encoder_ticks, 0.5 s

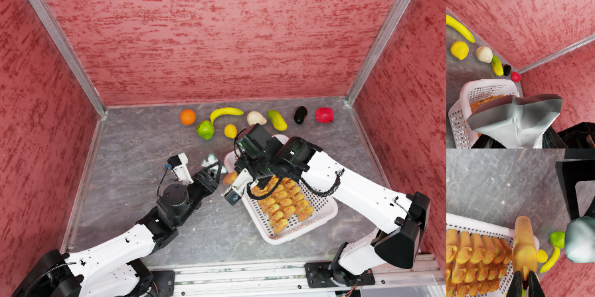R joints 49 89 87 -58 -1 -93, 253 -16 219, 33 38 -86, 53 68 50, 5. L joints -46 63 24 34 -12 -63, 276 62 224, 82 -57 -9, -21 -44 87, 41. Camera -107 44 890, 56 -1 -83, -5 -100 -2
2605,3059,3037,1392,2040,993,5,1521,2762,2322,2433,1913,1331,41

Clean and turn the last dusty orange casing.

2624,3070,3071,1390,2036,1005,0,1521,2762,2322,2433,1913,1331,30
